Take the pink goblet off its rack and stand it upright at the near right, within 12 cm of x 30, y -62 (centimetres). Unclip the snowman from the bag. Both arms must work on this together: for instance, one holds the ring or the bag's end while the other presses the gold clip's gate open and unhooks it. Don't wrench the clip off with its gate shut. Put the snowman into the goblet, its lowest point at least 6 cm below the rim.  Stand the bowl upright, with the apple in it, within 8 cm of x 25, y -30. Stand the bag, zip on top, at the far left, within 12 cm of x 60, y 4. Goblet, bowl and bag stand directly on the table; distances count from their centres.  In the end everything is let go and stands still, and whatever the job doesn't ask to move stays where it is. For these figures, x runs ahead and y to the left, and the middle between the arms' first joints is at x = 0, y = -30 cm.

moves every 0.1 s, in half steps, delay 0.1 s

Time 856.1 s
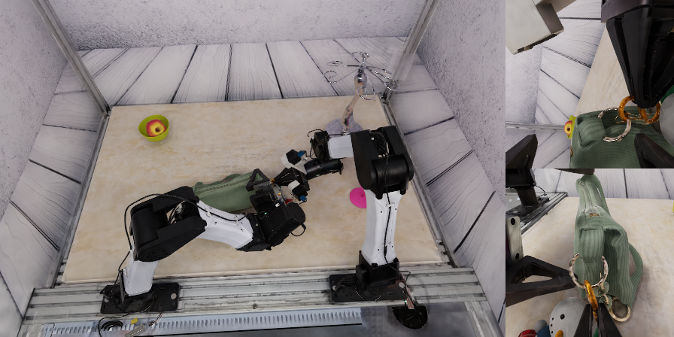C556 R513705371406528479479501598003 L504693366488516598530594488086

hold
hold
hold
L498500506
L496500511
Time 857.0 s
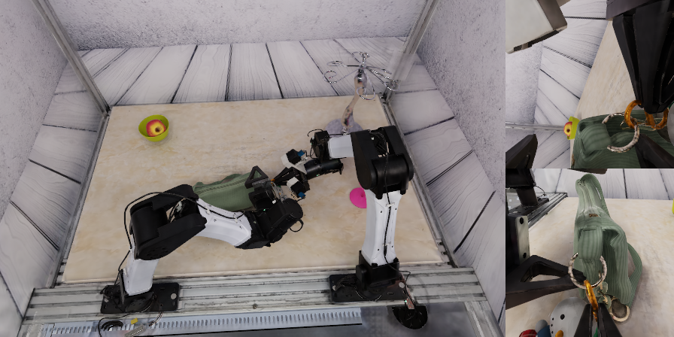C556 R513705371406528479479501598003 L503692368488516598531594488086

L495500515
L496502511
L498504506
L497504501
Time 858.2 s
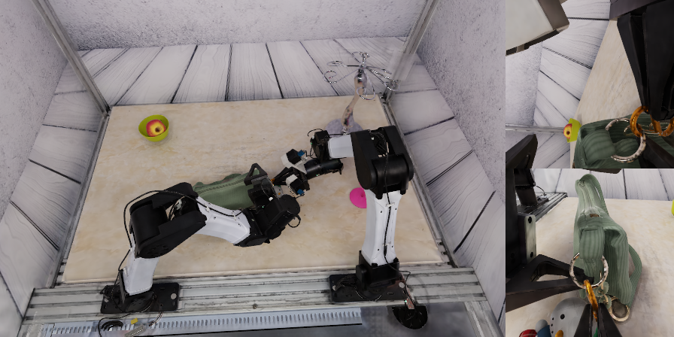C556 R513705371406528479479500598003 L502692371489516598531594488086

hold
L508502507497506501500
L516502514496512499500
R502498501 L524502517496516499500
R502496501 L530500519497518495500
R501496498 L530498512497514495500
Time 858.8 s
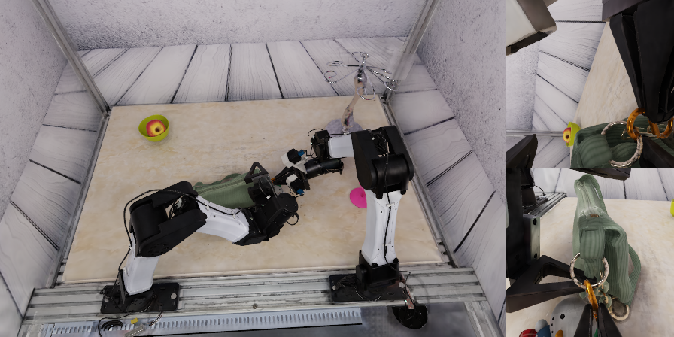C556 R513705372406528480479500598003 L503693372492518598529594485086

R499496496497498501498 L531498508498516493500
R498494493497498503498 L533496507497516490500
R498494493 L534494505498514489500
R497488490496498507498 L533490503499514489500
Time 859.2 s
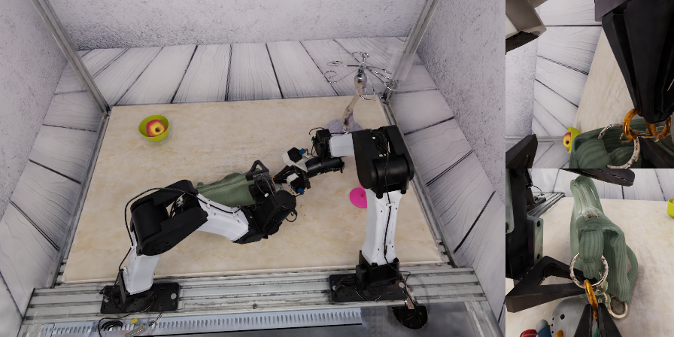C556 R514705373406528481480500598003 L504694374495519598527595483086

R498484489495498509498 L534484499502512488500
R497478490495498513498 L532476498504512489500
R497474490495498515498 L532472498506510487500
R495476490495498515498 L530474498506510487500
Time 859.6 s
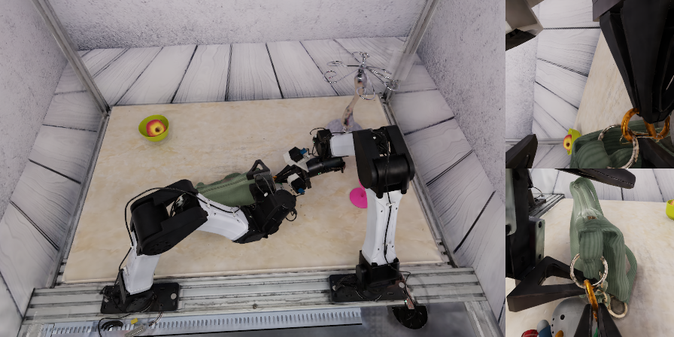C556 R514704373406527481480500598003 L505693374496518598526595483086

R493478489494498513498 L528478497505510487500
R491482489495498509498 L528482497505508487500
R492484487495496509498 L527484496503508486500
R492484487495496509498 L527484496503508486500
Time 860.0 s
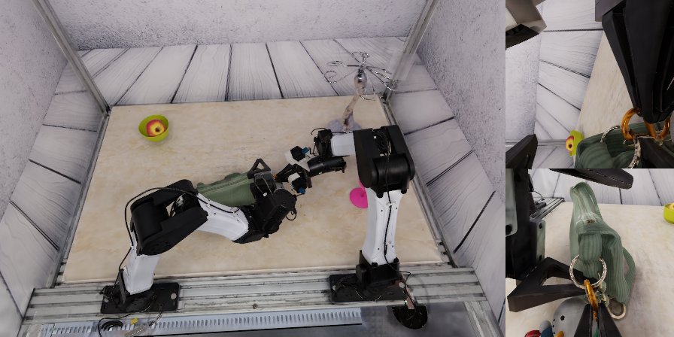C556 R515703373405525481481499598003 L505692374496517598526595484086

R492484487495496509498 L527484496503508486500
R491484489496498507498 L524484498503508486500
R493488489496498507498 L522486497502508488500
R492492491 L522490497501508492500
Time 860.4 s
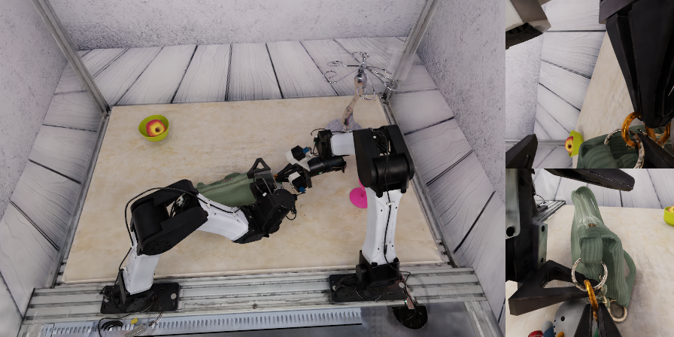C556 R514702373405523481480500598003 L505691375497516599528595486086

R494494492 L518494498500506494500
R494494494 L516498497497506497500
R494496494 L514500496496506499500
R495496496 L514502496496506499500
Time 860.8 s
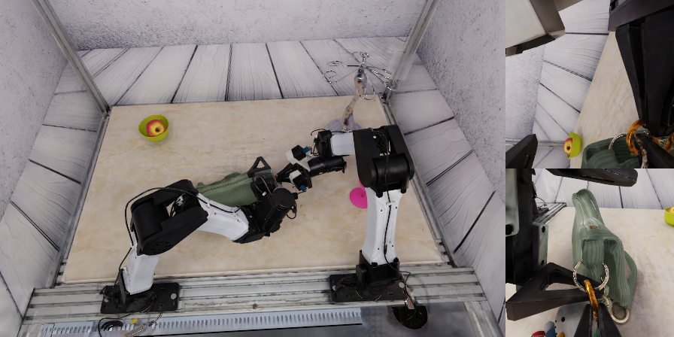C556 R514702372404522480480501598003 L506690375497515599531594487086

R495496496 L512504496496506499500
R495496496 L512504496496506501500
R495496496 L512504496496506501500
R496492501 L514504496497508501500
R496490505500500506498 L515502499497508501500
R501488511 L519502500496510501500
R505488516501500504498 L523504501496512501500
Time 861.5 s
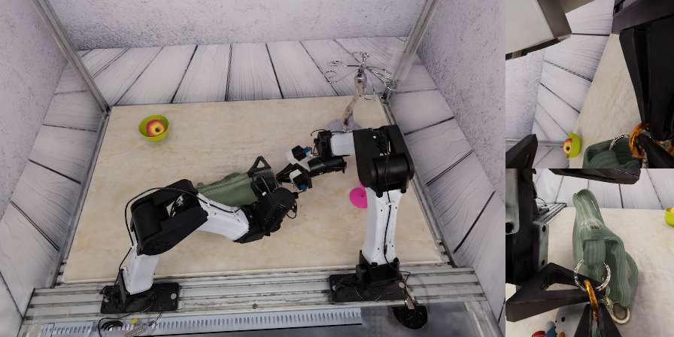C556 R514702372404522480480501598003 L506690375497514599532594487085

R514486522 L525506502496514501500
R521486524504502501498 L525508500496516501500
R526482524 L523508489495514503500
R526482524505504504498 L518510479494512506500
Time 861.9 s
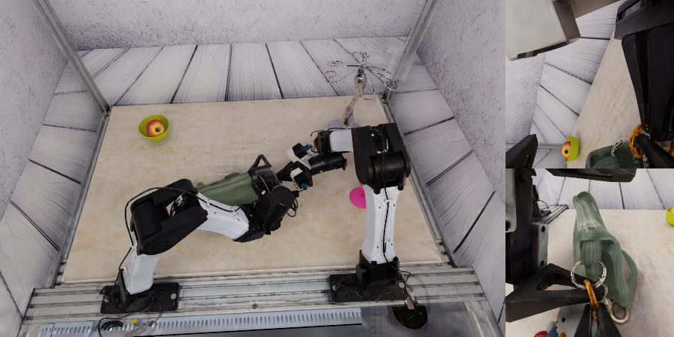C556 R515701373405521478479503598003 L508689376500514599535593487085

R522484522506504502498 L512514477495510509500
R520482522506504502498 L510516476494508511500
R519476519506504502498 L505516479494506513500
R516474520506506502498 L503516480494506513500
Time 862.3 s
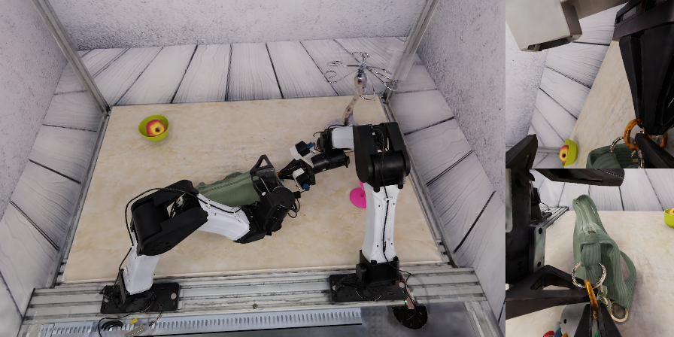C556 R517700374404520478478503598003 L509687375502513599537592487085

R516470520506506502498 L501518477493506515500
R514470520506506502498 L498520480493504515500
R516480516507504498498 L480514491495496515500
R518490515509504492498 L468512500497490514500
